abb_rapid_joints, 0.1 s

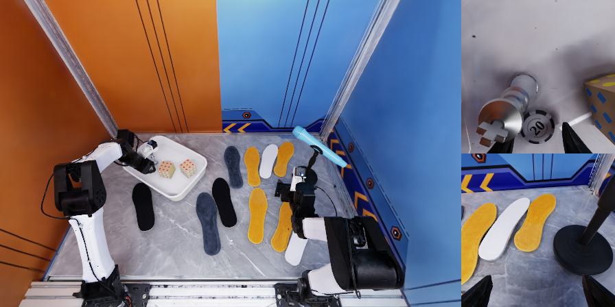R joints 1 89 21 43 5 3, 381 -313 81, 91 -8 -41, -9 -100 -1, 92. L joints 8 131 102 -45 14 37, 501 329 29, 30 -20 -93, -53 -85 1, 52. Camera -61 -64 788, 65 0 -76, 0 -100 -1
T_ROB_R: MoveAbsJ [0.9,89.4,21.2,42.9,5.2,3.1], vmax, fine, tool0;
T_ROB_R: g_MoveTo 91.6;
T_ROB_L: MoveAbsJ [7.6,131.1,101.6,-44.6,14.0,37.4], vmax, fine, tool0;
T_ROB_L: g_MoveTo 51.7;

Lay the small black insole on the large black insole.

T_ROB_L: MoveAbsJ [7.6,130.8,103.4,-46.7,13.9,37.4], vmax, fine, tool0;
T_ROB_L: g_MoveTo 52.3;
